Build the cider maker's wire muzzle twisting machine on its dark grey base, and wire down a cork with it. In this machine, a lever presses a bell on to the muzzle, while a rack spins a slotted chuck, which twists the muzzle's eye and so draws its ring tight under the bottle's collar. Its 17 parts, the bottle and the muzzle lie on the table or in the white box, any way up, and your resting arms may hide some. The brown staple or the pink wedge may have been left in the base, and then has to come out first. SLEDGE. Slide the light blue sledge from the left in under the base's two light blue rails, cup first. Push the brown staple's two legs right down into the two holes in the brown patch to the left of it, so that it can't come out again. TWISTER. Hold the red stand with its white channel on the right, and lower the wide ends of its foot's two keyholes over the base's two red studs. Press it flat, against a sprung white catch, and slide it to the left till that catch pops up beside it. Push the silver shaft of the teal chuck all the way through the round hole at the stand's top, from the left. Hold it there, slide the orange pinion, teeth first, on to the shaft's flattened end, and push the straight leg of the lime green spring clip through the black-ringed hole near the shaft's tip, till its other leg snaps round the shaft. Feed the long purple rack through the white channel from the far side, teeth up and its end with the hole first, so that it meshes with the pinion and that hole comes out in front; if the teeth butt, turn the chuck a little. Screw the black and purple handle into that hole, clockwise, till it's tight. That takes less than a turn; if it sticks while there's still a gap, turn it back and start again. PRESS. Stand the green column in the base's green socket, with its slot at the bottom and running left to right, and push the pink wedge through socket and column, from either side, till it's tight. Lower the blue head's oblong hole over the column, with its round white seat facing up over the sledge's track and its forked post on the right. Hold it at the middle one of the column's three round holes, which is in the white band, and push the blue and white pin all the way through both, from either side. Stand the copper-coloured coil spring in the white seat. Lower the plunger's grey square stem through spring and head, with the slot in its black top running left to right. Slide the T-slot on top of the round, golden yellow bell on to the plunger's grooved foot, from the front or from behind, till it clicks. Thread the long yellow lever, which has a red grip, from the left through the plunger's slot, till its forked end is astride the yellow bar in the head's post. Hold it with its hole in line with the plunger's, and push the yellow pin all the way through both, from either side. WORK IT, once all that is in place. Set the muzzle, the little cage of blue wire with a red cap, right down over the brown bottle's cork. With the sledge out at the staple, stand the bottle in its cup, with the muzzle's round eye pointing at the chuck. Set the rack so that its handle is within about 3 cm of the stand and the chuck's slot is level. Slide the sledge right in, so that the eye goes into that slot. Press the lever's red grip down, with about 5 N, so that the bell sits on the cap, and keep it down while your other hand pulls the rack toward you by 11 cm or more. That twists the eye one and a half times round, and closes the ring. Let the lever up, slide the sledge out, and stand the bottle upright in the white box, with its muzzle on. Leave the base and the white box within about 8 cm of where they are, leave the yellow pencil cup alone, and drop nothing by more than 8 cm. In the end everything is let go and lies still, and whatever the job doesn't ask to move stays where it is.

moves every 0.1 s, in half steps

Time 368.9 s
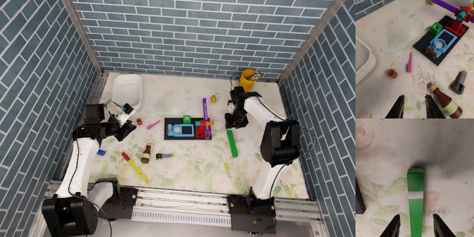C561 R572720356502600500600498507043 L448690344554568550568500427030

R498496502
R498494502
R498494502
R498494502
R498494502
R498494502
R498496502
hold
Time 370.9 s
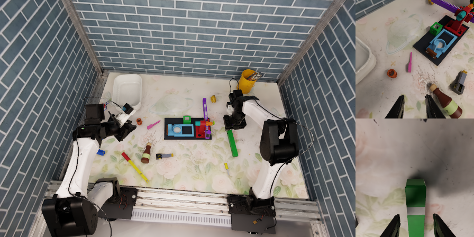C561 R572727357502600503600498507043 L448690344554568550568500427030

R501536486494500501500
R501530488
R501526490
R499520492496500502486
R499518492496500502486
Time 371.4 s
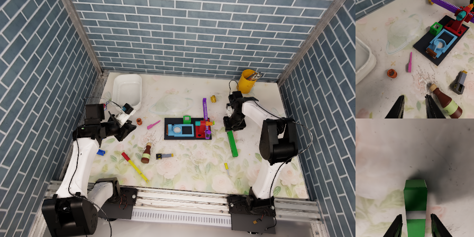C561 R572729356502600502600498507034 L448690344554568550568500427030

R499518492496500500492
R501516492
R501510494
R500504498
R500500500500500502484
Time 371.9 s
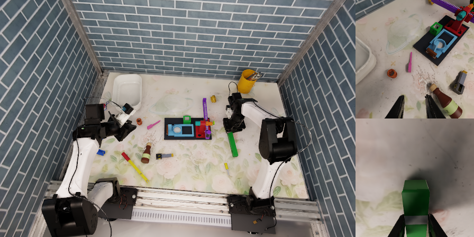C561 R572731355502600501600498507027 L448690344554568550568500427030

R500500500500500502484
R500500500500500500491
R500500500500500500491
R500500500500500500491
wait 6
R499468492496502500490
R501436484494504501490
R493396491504510504490
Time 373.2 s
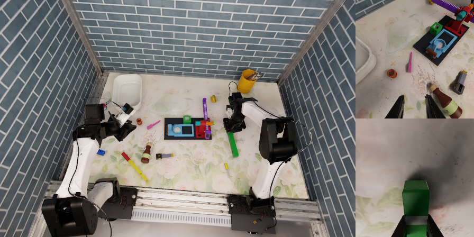C561 R572729354501600498600499507024 L448690344554568550568500427030

R486362501515516507490
R481332510529524510490
R477320512535528511490
R477324508535528511490
R476334504533528511490
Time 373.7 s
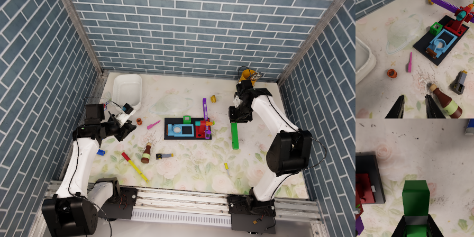C561 R571703357497599515600504493024 L448690344554568550568500427030

R475350508533524509490
R473358510535522509490
R470362519541520508490
R468362525547518506490
R461360532555514505490
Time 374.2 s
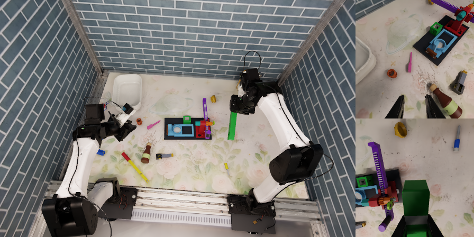C561 R565682360494594534598511485024 L448690344554568550568500427030

R457358542563514505490
R452358550569512504490
R449356559575510504490
R445358563579508503490
R445358563581506505490
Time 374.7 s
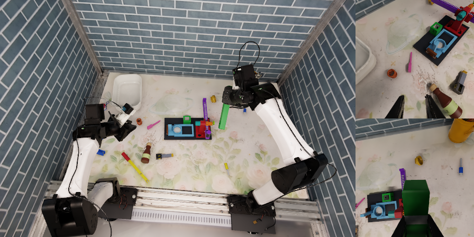C561 R554667367494579560598516489024 L448690344554568550568500427030

R445370557581506505490
R446380551579506505490
R448392545575506504490
R449394541573506504490
R453400534571508504490
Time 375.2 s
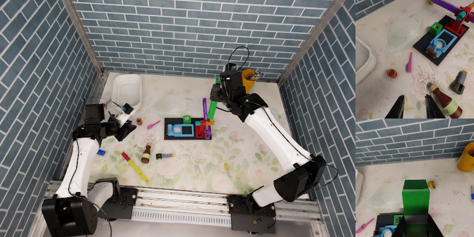C561 R542662374494558581599516496024 L448690344554568550568500427030

R456402526569508504490
R459410518565508506490
R463414513563508507490
R465420509561508507490
R466426503559508507490
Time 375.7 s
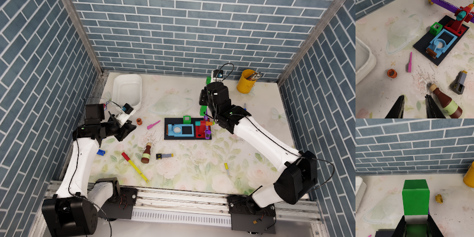C561 R533665376495540591599511500024 L448690344554568550568500427030

R466434499557510507490
R468442497555510507490
R468452497551510508490
R468466497547510508490
R468476497545510506490
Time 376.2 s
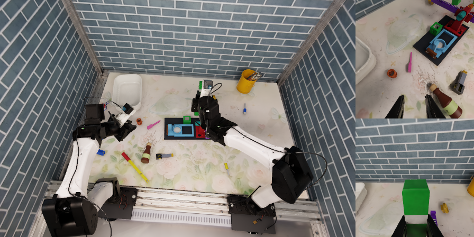C561 R526670375497523597600505502024 L448690344554568550568500427030

R467478493543510506490
R467476491543510508490
R469472491541508510490
R471474490539508511490
R473478490535508509490
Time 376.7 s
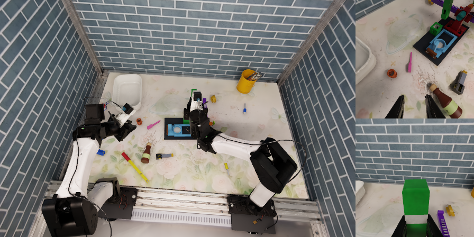C561 R519680374498511599600499502024 L448690344554568550568500427030

R475478490531506509490
R479480488527506510490
R489466491523506512490
R493466493521506514490
R497470494519504514490
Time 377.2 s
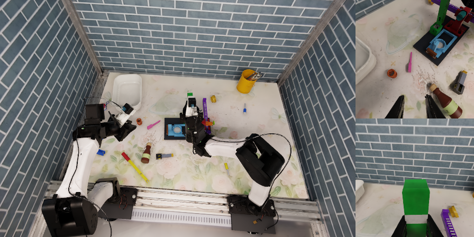C561 R515685373499505600600496501024 L448690344554568550568500427030

R497478492517504515490
R495484492513502513490
R495478492513502513490
R493474493513502513490
R493478493513502513490
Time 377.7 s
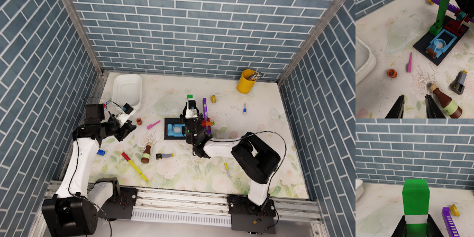C561 R515688373499504600600497501024 L448690344554568550568500427030

R493484493511502511490
R495484492509502509490
R495482492509502509490
R495482492507502507490
R495482492507502507490
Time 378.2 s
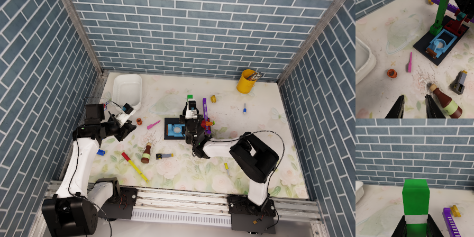C561 R515688373499502600600498501024 L448690344554568550568500427030

R495482492507502507490
R495482492507502507490
R495482494507502507490
R498484498507502507490
R500484500505502506490
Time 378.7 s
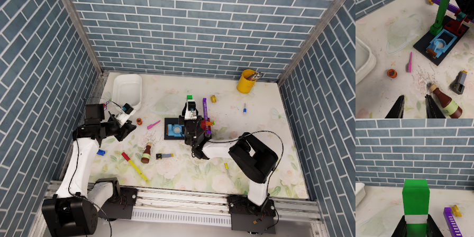C561 R515687372500501600600500500024 L448690344554568550568500427030

R502488502
R500490502
R498492500
R498492502
R498492502
R498492502
R498492500
R498492500
R498492500
R498494500
R498494500
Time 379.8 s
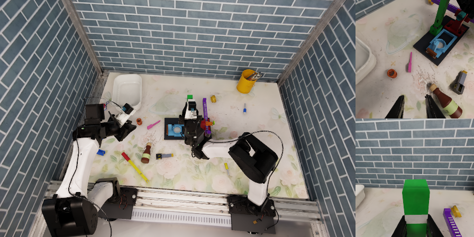C561 R515686372501500600600501499024 L448690344554568550568500427030

R500496500
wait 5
R500500500
R502502498
R502504498
R502506498
R502510498
R502512498
R502514498
R502518500
R502522500
R500528500
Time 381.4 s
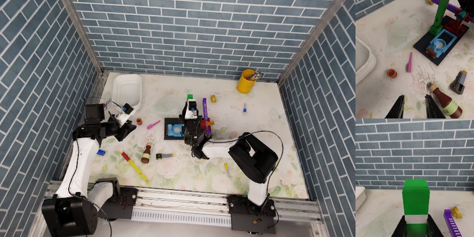C561 R515685372501498600600502499024 L448690344554568550568500427030

R500530500
R500532500
R500532500497500494490
R500532500495500494490
R502528500495500494490
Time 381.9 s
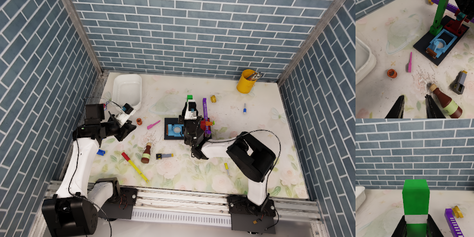C561 R514687372501498600600502499024 L448690344554568550568500427030

R504518498
R504512498
R502510498
R502510500
R502508500
R500508500
R500508500
R500508500
R500508500
R500508500
R500508500
R500508500
R500508500
R502502500
R502498498
R502496498
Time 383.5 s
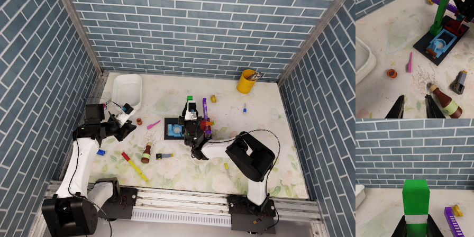C561 R515689372501499600600501499024 L448690344554568550568500427030

R502496498
R502490500
R502492500
R500496500
R500500500
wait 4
R500506502
R500514502500500502490
R500524500
R502526500
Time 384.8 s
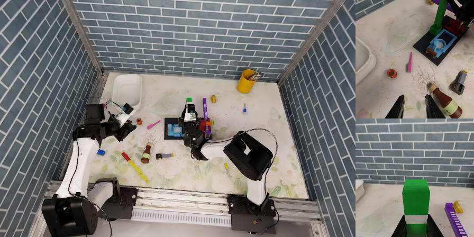C561 R514693372500501600600499500024 L448690344554568550568500427030

R502522500
R504516500504502504490
R504510500504502504490
R504504500504502504490
R504504500
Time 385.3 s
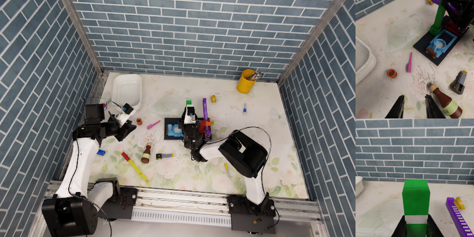C561 R514697372500501600600499500024 L448690344554568550568500427030

R504508500502502502490
R504510500
R504508500500502500490
R502508502
R502508502
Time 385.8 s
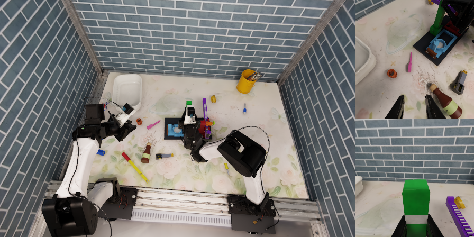C561 R515698372500501600600500500024 L448690344554568550568500427030

R502508502
R502508502
R502508502
R502508502
R500506500
R500506500
R500506500
R500506500
R500506500
R500506502
R500506502
R498502500 L506516520512506495500
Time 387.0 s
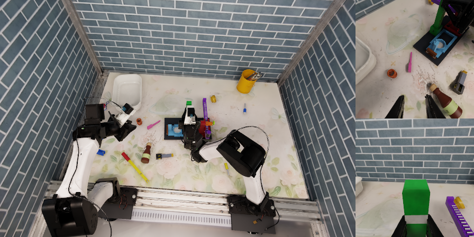C561 R515698372500500600600500500024 L448690344554568550568500427030

R498498500500498500490 L511532537521512490500
R498498500500498500514 L512556543521516488500
R498498500500498500505 L510562545521516488500
R498496500500498500517 L510554543523516490500
R498476500506498505510 L512548543525516490500
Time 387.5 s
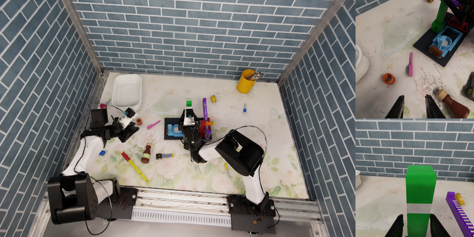C561 R514701371500503600600497500039 L450704350560562550564499423030

R500468500507500507508 L511546539523516490500
R502468500507500507500 L509550537521516490500
R505468488507502507500 L509550531517516490500
R508470473507504509500 L508550527515514489500
R505476447505502506500 L510546523515514489500
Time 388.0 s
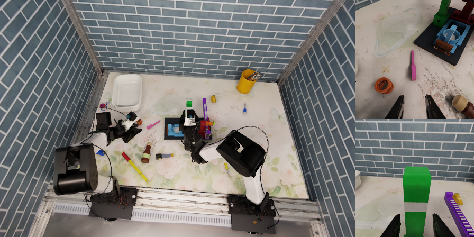C561 R515701370500503600600496500042 L451718355567557548559498419030

R502484430500502502500 L510542521513512491500
R490472431494496501500 L510536517511512491500
R485456445490492499500 L507530515511510491500
R487444465488492499500 L505518510509508493500
R488448473486492495500 L505506506508506495500
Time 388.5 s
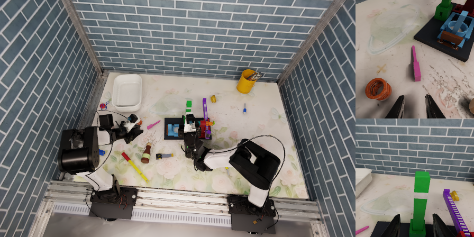C561 R513693359495507600600496505042 L451726358571554546556498417030

R486460475483490491500 L506496501508506495500
R478464476481488492500 L506496499506504495500
R476456476481486494500 L506498497504504496500
R476450476482486496500 L506502495
R483454471480484496500 L503504494
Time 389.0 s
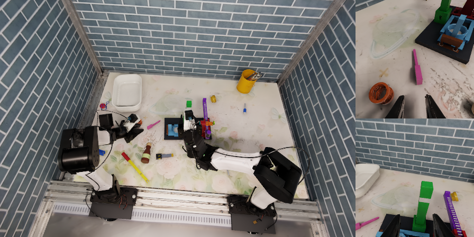C561 R511684354489517598599493513042 L452725358572551547555500416030

R489462469477482494500 L503504494
R503472466475478492500 L502502496
R511478465473476492500
R527486460469472491500
R536494457467468491500
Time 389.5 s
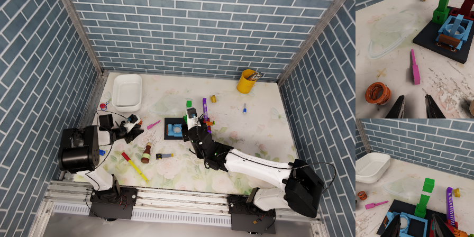C561 R513678347476532592596491528043 L452725358573551546554499416030

R556504457465468491500
R564516452465466491500
R547528460471472490500
R547542458473472486500
R551546459473470486500
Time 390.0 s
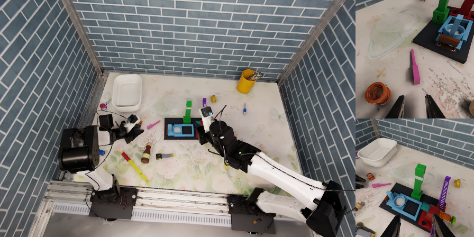C561 R525678342465547581590495542043 L452725358573551546554499416030

R545536468479476490500
R551524467481476492500
R551524465481472494500
R542524472485476493500
R548526470485476493500
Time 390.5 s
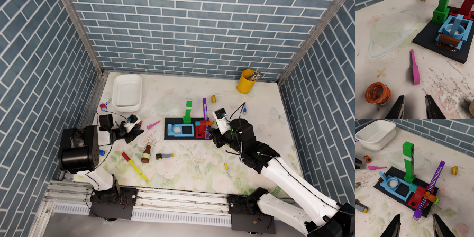C561 R538682338460556573587497550043 L452725358573551546554499416030

R547526466485472493500
R568526470487474493500
R576522471490478495500
R544518472492476497500
R540518474492478497500
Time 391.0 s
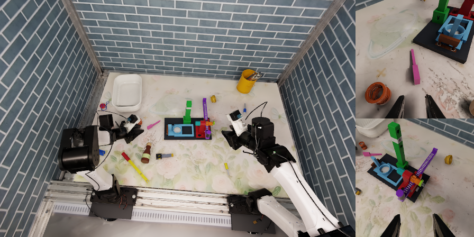C561 R554685336458562566584498555043 L452725358573551546554499416030

R546518480494480497500
R549514484496484498500
R549512486496486498500
R539510485496482498500
R539510489496484500500
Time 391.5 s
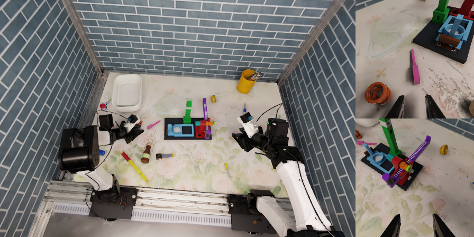C561 R567689335458565563583499556043 L452725358573551546554499416030

R525502492498486500500
R516492495502486502500
R512486497504488502500
R516486501502492502500
R512488501502492502500
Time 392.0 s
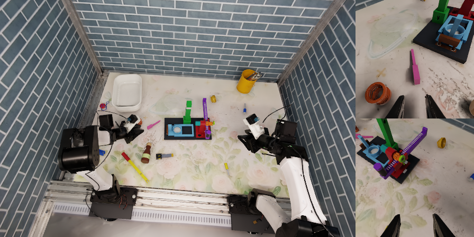C561 R573691334457567561582500557043 L452725358573551546554499416030

R510486501502492502500
R508486499502492502500
R510486499502494502500
R510488501502494502500
R504488500502494504500
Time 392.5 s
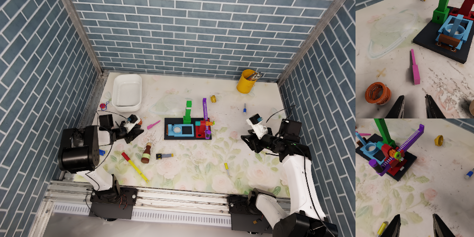C561 R576692334458568560582500558043 L452725358573551546554499416030

R498486500502494504500
R494484501502494504500
R494484503502494504500
R494484503502494504500
R494484503502496504500
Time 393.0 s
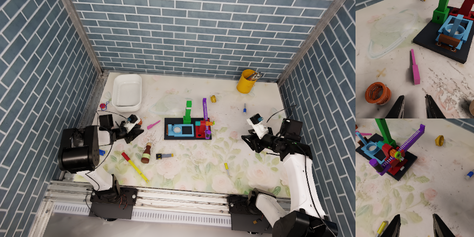C561 R576691334457567560581500559043 L452725358573551546554499416030

R494488501
R496492500
R498496498
hold
hold
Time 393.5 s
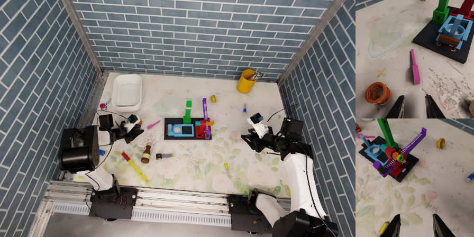C561 R576690334455566560580501560043 L452725358573551546554499416030

hold
hold
L505508510493488507500
L512514519487476513500
L520514522487474515500
L526506524493476515500
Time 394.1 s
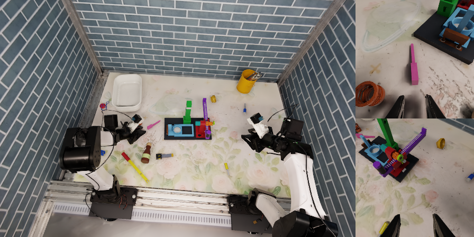C561 R576690334455567559580501560043 L455729358567559546559496420030

L519496530501480510500
L515492531505484508500
L513490531506488503500
L510488525508492503500
L510492523508496501500
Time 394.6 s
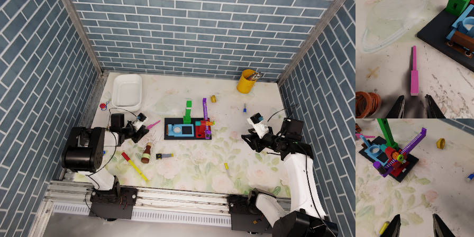C561 R576690334455566560580501560043 L458730360561562549565497424030

L514496521506498499500
L516500519
L518500519506502499500
L514494521508502499500
L510488521508500499500
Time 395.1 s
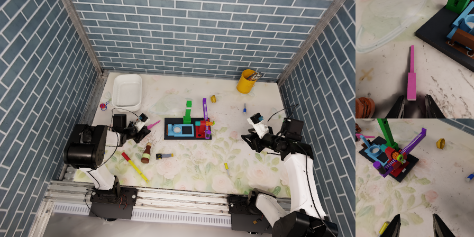C561 R576690334455566560580501560043 L459732360561563548564497424030

L508486519508500499485
L508488519506500499485
L508486519506500499492
L508488519506500499500
L506488518506500499500
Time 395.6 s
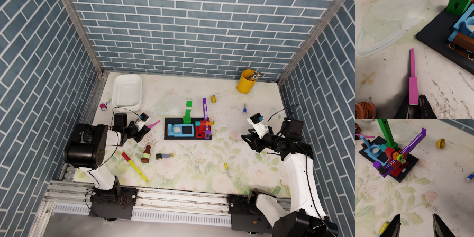C561 R576690334455566560580501560043 L460731361561562549564497423016

L503492512
L501494506504500500485
L500496504502500500485
L500498502502500500491
L500498502502500500492
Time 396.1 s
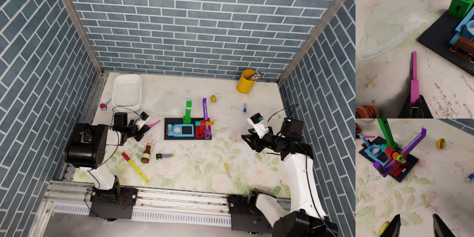C561 R576690334455566560580501560043 L460731362561561550564499424009

L500498500502500500492
hold
hold
hold
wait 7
L501482490494502501492
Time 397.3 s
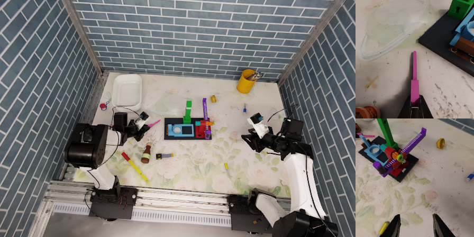C561 R576690334455566560580501560043 L460731362561561550564499424009

L501462484492504499492
L507448489496516496492
L516440501503526494492
L525460506503536492492
L528478500503540492492
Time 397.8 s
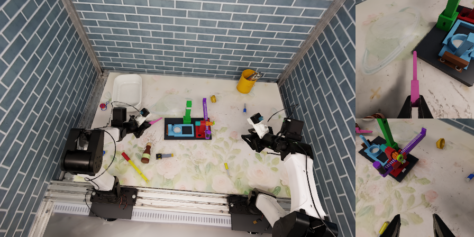C561 R576690334455567560580501560043 L463722363567559545556500417009

L538496501501546490492
L548508500499552490492
L556510503499554488492
L561506505499556486492
L565504504499554486492
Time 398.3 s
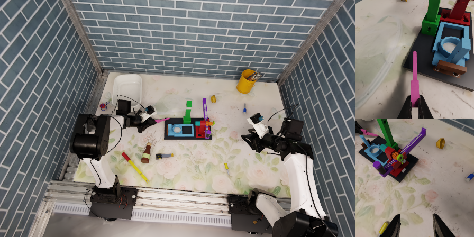C561 R576690334455567560580501560043 L471725368578557526531500405009

L562504503499550486492
L543502492497536488492
L535502491495532490492
L532500493493528491492
L530498499495524490492
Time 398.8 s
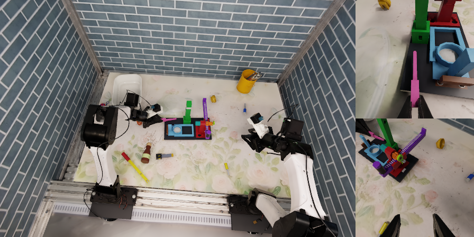C561 R576690334455566560580501560043 L479726372583554511512502401009

L528500494493522491492
L523500490493518491492
L522500494493516491492
L518498494493514491492
L519496492493510493492
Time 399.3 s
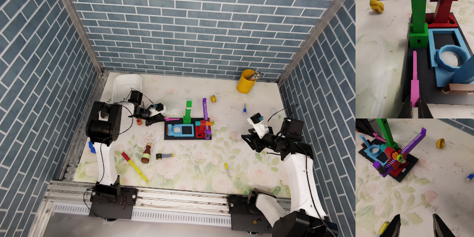C561 R576690334455566560580501560043 L483727373585553505504502400009

L521494490493508493492
L523494490491506493492
L517494492491504493492
L510494495493504493492
L506494497493502493492
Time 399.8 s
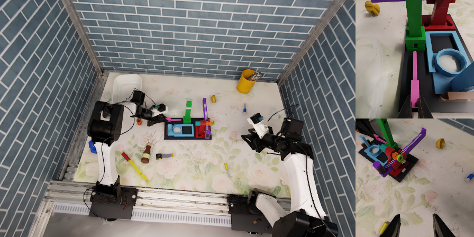C561 R576690334455566560580501560043 L485727372585553503502502400009

L506494497493502493492
L506494497493502493492
L506494497493502493492
L504494498494502495492
L502496496496502496492
L500498496
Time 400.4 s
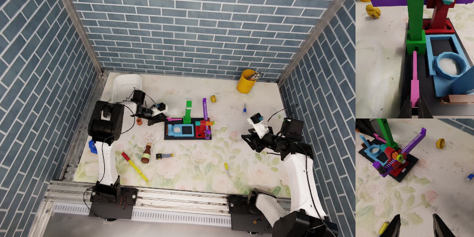C561 R576690334455566560580501560043 L486726373586551501501501400009

L499500494
hold
hold
hold
hold
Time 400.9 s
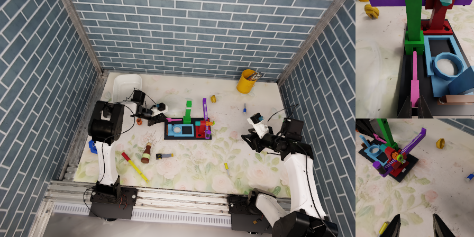C561 R576690334455566560580501560043 L486726372586550500501499400009

hold
L502502502
L504504502500498502492
L506502501
L508502501
L508502501
L506504501
L502504504
